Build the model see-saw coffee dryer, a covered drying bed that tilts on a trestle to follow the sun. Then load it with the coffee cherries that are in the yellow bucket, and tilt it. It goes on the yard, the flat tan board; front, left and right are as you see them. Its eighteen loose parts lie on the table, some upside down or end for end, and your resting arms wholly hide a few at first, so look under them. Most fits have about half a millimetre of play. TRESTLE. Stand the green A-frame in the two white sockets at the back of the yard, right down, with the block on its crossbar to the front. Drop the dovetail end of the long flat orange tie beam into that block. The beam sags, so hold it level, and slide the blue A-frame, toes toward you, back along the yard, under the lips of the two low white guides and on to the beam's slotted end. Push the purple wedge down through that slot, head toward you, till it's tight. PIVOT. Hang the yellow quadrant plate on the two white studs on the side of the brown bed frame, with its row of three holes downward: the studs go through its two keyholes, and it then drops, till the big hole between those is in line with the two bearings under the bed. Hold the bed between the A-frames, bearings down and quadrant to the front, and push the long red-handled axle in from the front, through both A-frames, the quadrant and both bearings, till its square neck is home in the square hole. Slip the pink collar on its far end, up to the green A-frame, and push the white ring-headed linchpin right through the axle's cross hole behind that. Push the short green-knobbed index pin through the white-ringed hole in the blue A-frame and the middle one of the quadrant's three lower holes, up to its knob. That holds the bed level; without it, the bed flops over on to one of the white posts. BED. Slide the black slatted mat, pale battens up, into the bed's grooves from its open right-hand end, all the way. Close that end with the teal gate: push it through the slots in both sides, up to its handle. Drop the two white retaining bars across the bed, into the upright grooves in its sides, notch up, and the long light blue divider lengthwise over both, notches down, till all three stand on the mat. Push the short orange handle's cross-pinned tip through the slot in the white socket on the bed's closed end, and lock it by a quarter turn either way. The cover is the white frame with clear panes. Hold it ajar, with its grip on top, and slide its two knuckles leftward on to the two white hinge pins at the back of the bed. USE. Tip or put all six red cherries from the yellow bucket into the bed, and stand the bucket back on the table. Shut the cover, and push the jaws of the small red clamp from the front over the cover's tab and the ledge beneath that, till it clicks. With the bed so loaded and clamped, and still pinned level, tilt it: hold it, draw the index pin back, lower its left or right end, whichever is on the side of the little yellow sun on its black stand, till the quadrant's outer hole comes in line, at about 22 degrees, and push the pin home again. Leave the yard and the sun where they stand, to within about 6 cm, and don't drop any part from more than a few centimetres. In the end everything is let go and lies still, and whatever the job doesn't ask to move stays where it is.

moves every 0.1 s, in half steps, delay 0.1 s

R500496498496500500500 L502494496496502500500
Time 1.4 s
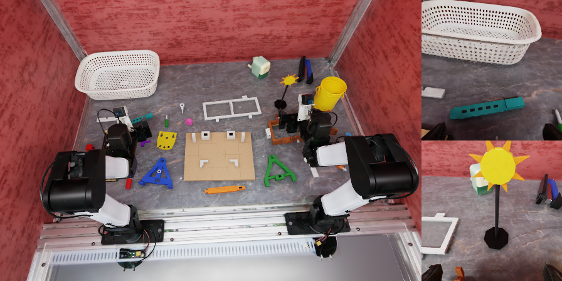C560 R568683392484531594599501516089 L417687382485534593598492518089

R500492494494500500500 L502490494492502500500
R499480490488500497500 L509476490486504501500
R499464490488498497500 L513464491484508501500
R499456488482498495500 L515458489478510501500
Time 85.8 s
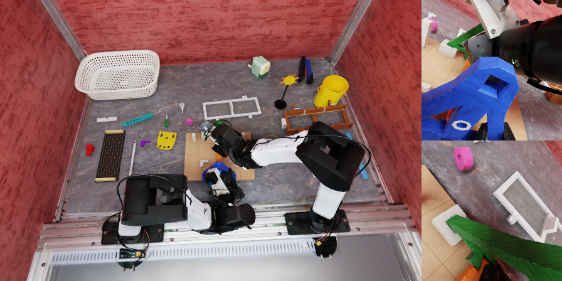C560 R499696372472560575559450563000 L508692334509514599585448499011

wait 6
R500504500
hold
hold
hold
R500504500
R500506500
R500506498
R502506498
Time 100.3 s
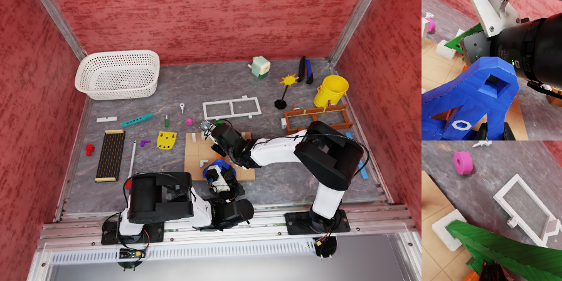C560 R498696373470559575561451563000 L508693337509514599585448499011

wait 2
R502498498
R502498498
R502496500
R500496500
R500496498 L500504504
R502496500 L500504506
R500496500 L499504510
R500494500 L499504512
R500494500 L500500500
R500494500 L500500500
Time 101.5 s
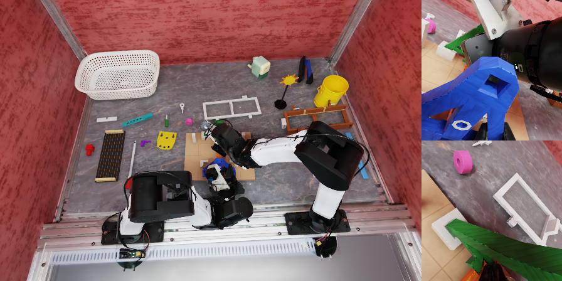C560 R499696373471560575560451563000 L508693338509514599585448500011

R496494500
R496494500
R496494500 L502500500
R496494502 L502500502500500502490
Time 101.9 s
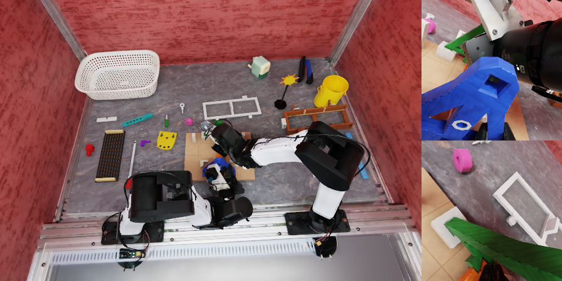C560 R499696373471560575560451563000 L508693338509514599585448500011

R496496502
R496496502 L502500504
R496496502 L502500506
R496496502 L502500508
R496498502 L502500508
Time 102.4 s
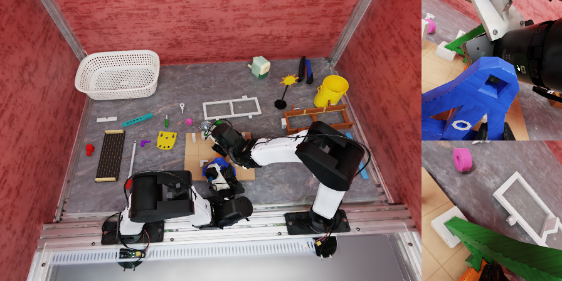C560 R499696373472560575560451563000 L508693338509514599585448500011

R496498502 L502500508
R496498502 L504500506
R496498502 L504500506
R496498502 L504500504
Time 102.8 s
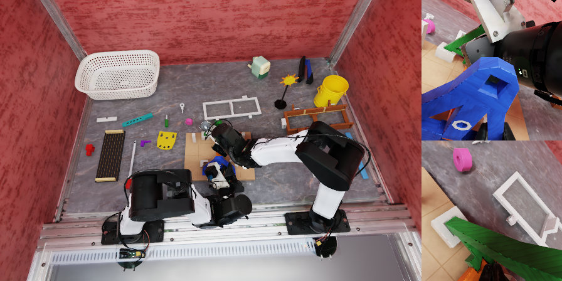C560 R499696373472560575560451563000 L508693339509514599585448500011

L504500504
R496500502
hold
hold
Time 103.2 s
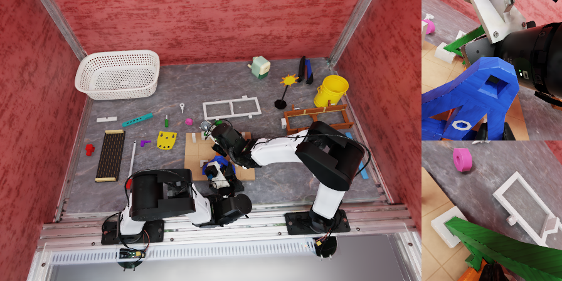C560 R499696373471560575560451563000 L508693340508514599585448500011

hold
hold
hold
R498502500
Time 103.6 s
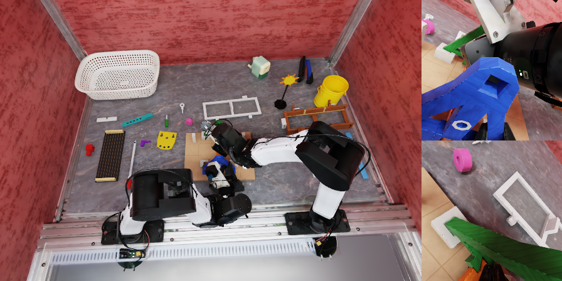C560 R499696373471560574560451563000 L508693340508514599585448500011

hold
R498504500
R498504500
R498506500
R500506500
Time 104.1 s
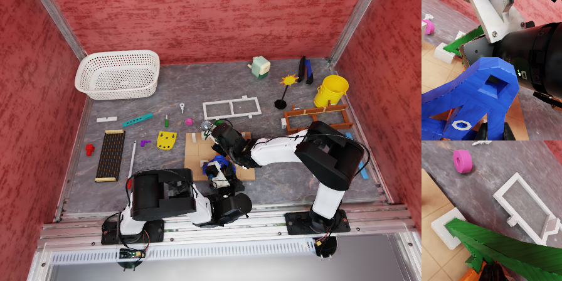C560 R499696373471560575560451563000 L508693340508514599585448500011

R498506498 L500500500
R500508498
R500508498
R500508498
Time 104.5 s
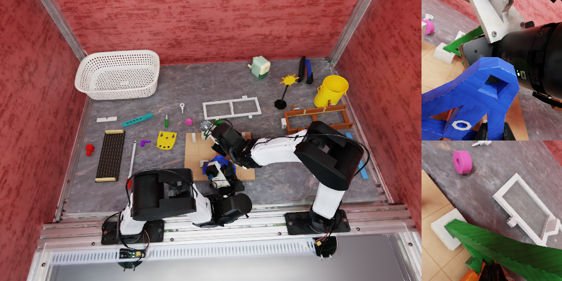C560 R499696373471559575561451563000 L508693340508514599585448500011

R500508498
R500508498
R502510496
R504510494
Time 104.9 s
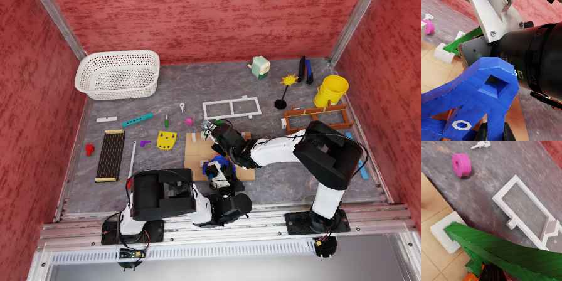C560 R498696373470558576561451562000 L508693340508514599585448500011

R504508496
R506502494
R506494494496500496500 L500498498
R507492490494498496500
R509490488492498496500
R511488487490498493500
R511486485488498493500
R511484483486496495500
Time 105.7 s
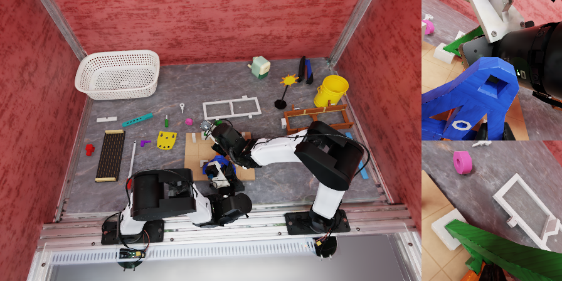C560 R499696373471560574560451563000 L508693340508514599585448500011

R511482483486496497500
R513478483486494499500
R511476485488494499500
R509474485488494501500
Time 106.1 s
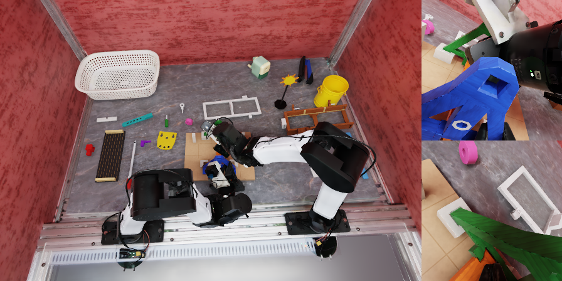C560 R501696370471565570558453567000 L508693340508514599585448500011

R507468488490494503500
R503460490492492506500
R498452494494492508500
R496444498497490510500
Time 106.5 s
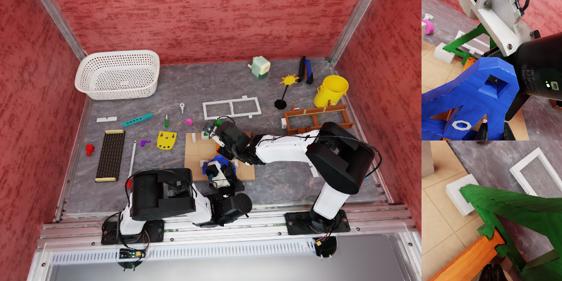C560 R504699367472573562554458573000 L508693340508514599586448500011

R494438502499490512500
R496434500499488512500
R498432498497486512500
R504428494495482514500
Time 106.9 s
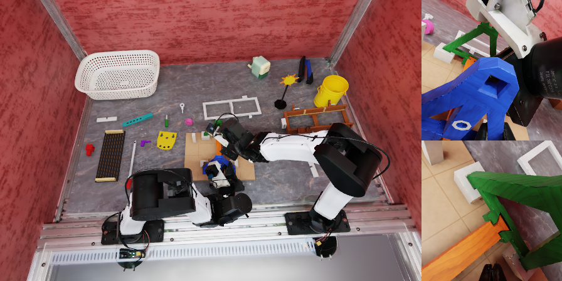C560 R506698365471578556551463578000 L508693340508514599586448500011

R510426493493480518500
R514424495495478520500
R516428493495476520500
R520438493493476520500
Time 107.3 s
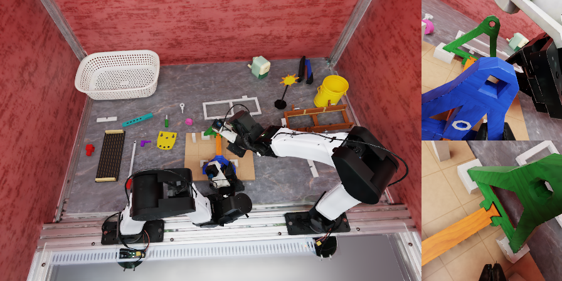C560 R510693364464580548548471583000 L508693340508514599586448500011

R520442493493476518500
R524444495493478518500
R524442493493478520500
R533436492497480518500
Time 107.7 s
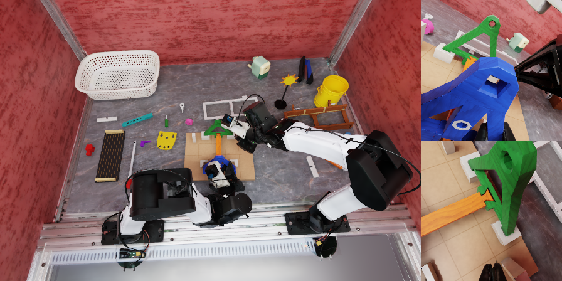C560 R517690363457582538543482588000 L508693340509514599586448500011

R539432490501482518500
R552422497499492516500
R566418504497504516500
R575412518487522517500
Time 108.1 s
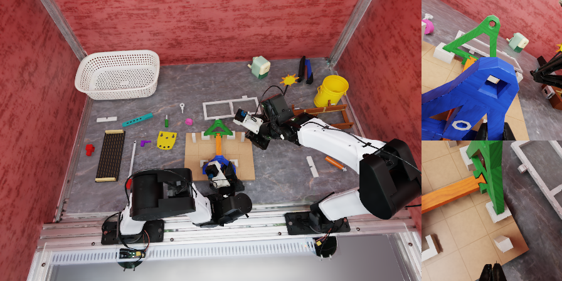C560 R526686363452582532543490590000 L508693340509514599586448500011

R576398535481536519500
R578386541475550523500
R582388537468560526500
R589398517460564528500
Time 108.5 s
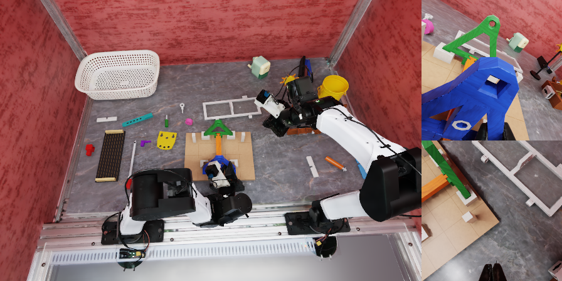C560 R541674370454582534563502578000 L508693340509514599586448500011

R594406504456566529500
R589406487460564530500
R580408477464560530500
R562416468470550528500
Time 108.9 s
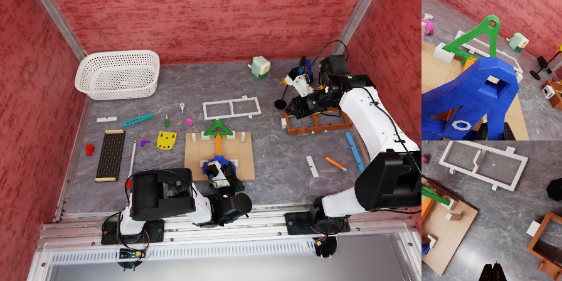C560 R558662375457584534585524548000 L508693340509514599586448500011

R550424467474544527500
R534436468483532523500
R524444471489526519500
R507454480495514514500
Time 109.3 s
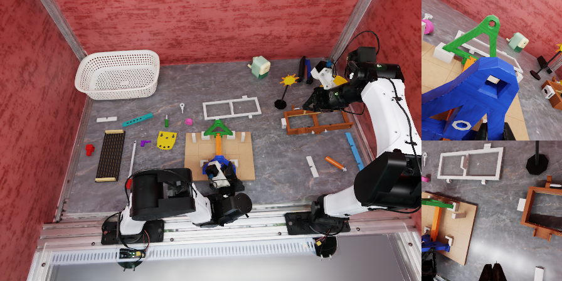C560 R568654371457584532590538522000 L508693340509514599586448500011

R499460488502506508500
R492464496508502504500
R494466500510500505500
R494466502512500503500
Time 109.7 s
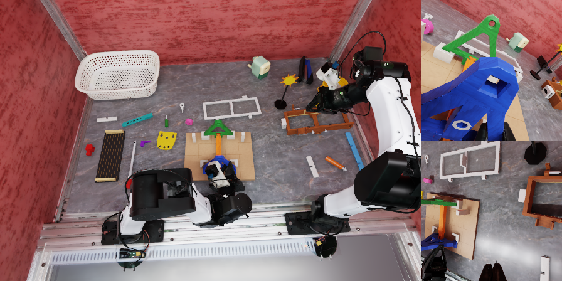C560 R569653369455584530589542515000 L508693340509514599586448500011

R494466502512498503500
R496468502512498503500
R498474500510500501500
R498482498506500500500
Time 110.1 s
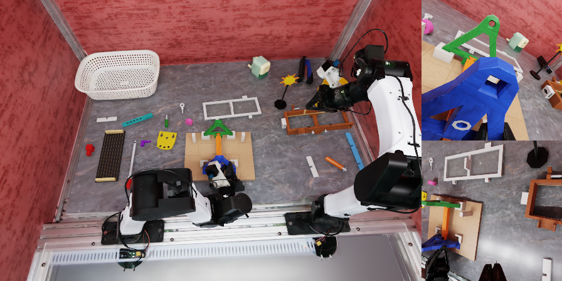C560 R569651370454583531589543516000 L508693340509514599586448500011

R500490498
R500496500
hold
hold
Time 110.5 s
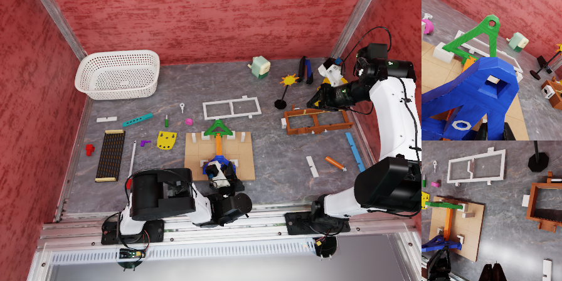C560 R568649370454582533589543517000 L508693340509514599586448500011

hold
L498500504
L498500508502498500490
L497500512
L497500514
L499500518
L501500518
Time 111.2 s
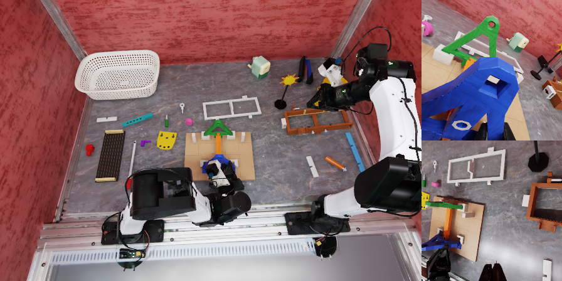C560 R568649370454582533589543517000 L508693341509514599586449500011

L501500518
L499500520
L500500500500500500490
hold
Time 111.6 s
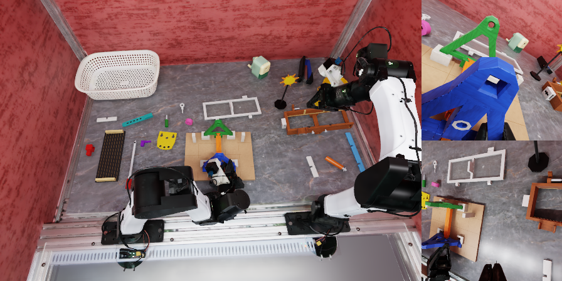C560 R568649370454582533589543517000 L508693342509514599586449499011

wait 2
L500500506
L500500508500496500490
L499500512
L499500516
L499500520
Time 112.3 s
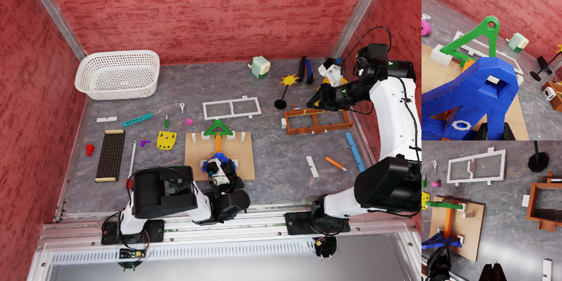C560 R568649370454582533589543517000 L508693343509514599586448499011

L501500522
L501500518
L501500516
L501500512
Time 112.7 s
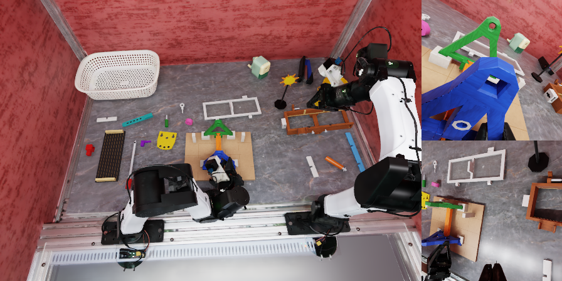C560 R568649370454582533589543517000 L508693345509515599586448500011

L499500510
L500500508
L500500508
L500500508
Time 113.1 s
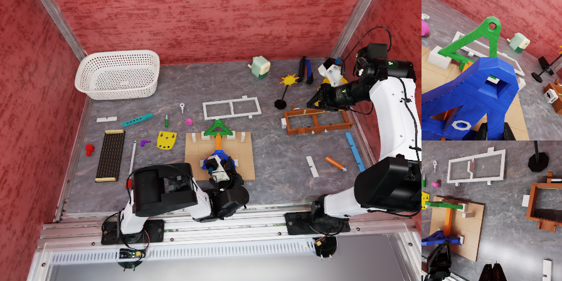C560 R568649370454582533589543517000 L508693345509515598586448500011

L500500508
L500500504
L500500500
hold
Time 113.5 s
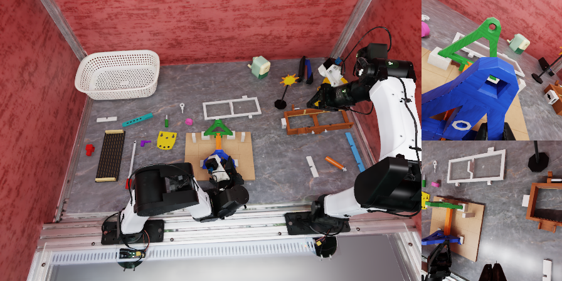C560 R568649370454582533589543517000 L508693345509514599586448500011

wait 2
L500500496500500500514
L502498492500502500512
L502498492500502500510
L498502494
